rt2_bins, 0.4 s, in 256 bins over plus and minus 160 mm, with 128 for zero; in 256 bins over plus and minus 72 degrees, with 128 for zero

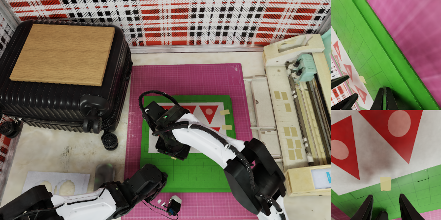R 294 -7 45, -2 -1 -100, -33 -94 2, 41. L 220 29 22, 47 -47 -75, -52 54 -66, 3. Camera 9 -13 902, 46 4 -89, 1 -100 -4

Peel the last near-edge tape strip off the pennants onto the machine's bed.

0 128 128 114 128 129 126 138 128 128 128 128 128 128 247
